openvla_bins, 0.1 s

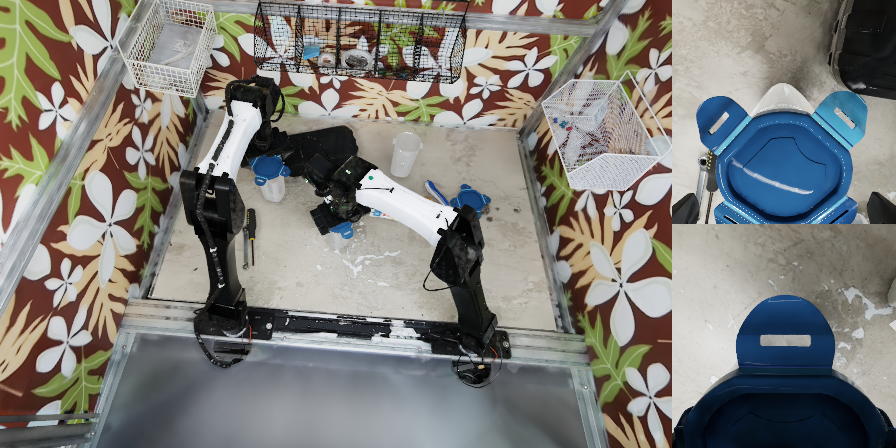R 6 -8 920, -8 33 94, 88 -43 22, 93. L -190 -174 956, -7 35 94, 92 -35 20, 93. Camera 944, 2 -47 -88

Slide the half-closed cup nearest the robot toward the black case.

128 128 128 128 128 128 255 128 128 127 128 131 155 255
